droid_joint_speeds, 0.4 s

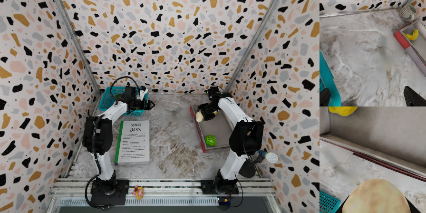R joints 3 106 93 -64 -11 73, 395 -247 141, 20 21 -96, -90 -34 -27, 62. L joints -12 109 84 -20 33 -2, 473 112 169, 47 -65 -59, -52 -75 41, 98. Camera -136 54 862, 65 -2 -76, 0 -100 2

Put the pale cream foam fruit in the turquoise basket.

[0.18, -0.04, -0.09, 0.23, -0.23, 0.23, 0.44, -0.09, -0.16, -0.28, 0.26, 0.16, -0.31, 0.06]
